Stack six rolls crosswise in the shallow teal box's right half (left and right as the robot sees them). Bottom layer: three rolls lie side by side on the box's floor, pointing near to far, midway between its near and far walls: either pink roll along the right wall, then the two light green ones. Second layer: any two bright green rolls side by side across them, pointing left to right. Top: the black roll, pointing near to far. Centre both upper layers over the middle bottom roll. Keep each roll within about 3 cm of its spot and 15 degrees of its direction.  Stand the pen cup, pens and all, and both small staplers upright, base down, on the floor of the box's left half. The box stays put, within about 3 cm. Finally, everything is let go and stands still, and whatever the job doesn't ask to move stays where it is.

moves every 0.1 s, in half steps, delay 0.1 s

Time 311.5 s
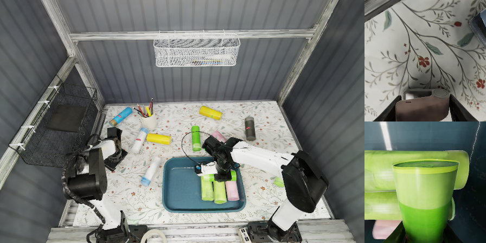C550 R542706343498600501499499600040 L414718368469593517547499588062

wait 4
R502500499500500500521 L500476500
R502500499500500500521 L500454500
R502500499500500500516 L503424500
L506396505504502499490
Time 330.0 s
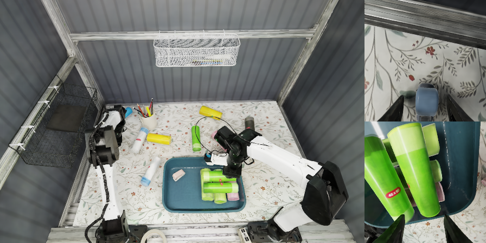C550 R552691344497600503526498596064 L402719396455589491477499597036

R527490547499532506510 L501500502500500500475
R532490556502536506500 L501494502500500500488
R529490563502538506500 L504492502500500500488
R522490556502534506500 L504492502500500500488
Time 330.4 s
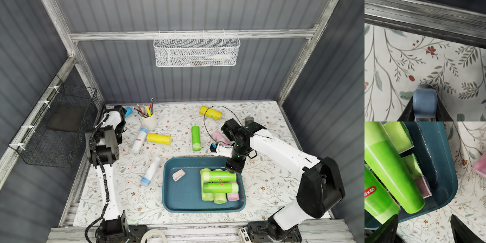C550 R558691353497600503543499590073 L402719396455589491477499597023

R526492563503536508500 L504492502
R529492566503538508500 L504492502
R524490559503534508500 L504492502
R527492567505538506500 L511474504
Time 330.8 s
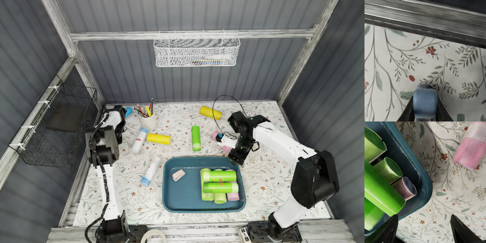C550 R564692363497600504559499581074 L402719396455589490477499597023

R528494569505540506500 L519458506
R521492559505534506500 L518460504
R529494563505538506500 L531446502500504500490
R531494566506540508500 L540434500499508498490
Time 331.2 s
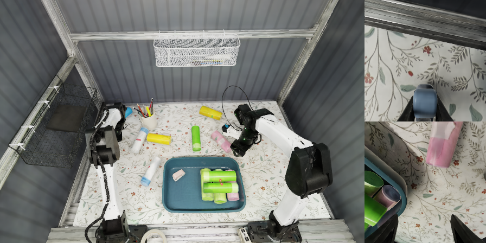C550 R569693371497600505571498570074 L404714397455589490478499598023

R525494561506536508500 L537432503502508499490
R531496566505540506500 L544420495504520499490
R532496571505542506500 L551414485504530499490
R525494561505536506500 L544416482504530499490
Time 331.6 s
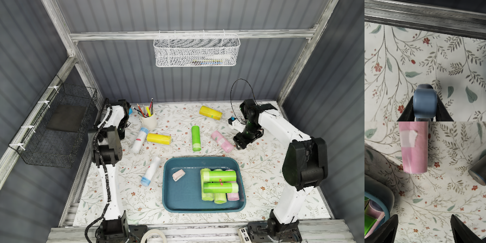C550 R575693382497600508582498557074 L410708396454589491486502599023

R534498559504540505500 L548414484507534500490
R533498562504542505500 L552422476507540500490
R527496557504536505500 L545440477504534499490
R534500559504540505500 L553440481507538500490
